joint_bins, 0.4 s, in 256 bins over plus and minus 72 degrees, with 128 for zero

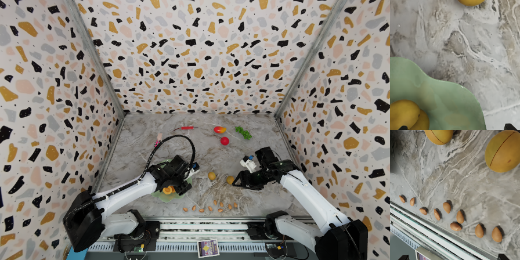R joints 16 62 47 -62 -34 17, 162 -164 134, 3 58 -81, 6 -81 -58, 64. L joints -46 70 45 -38 3 12, 190 92 98, 28 -37 -89, -85 -53 -4, 71. Camera -137 54 876, 65 -1 -76, 0 -100 1

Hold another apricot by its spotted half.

125 135 131 127 119 127 182 116 153 138 146 121 124 217
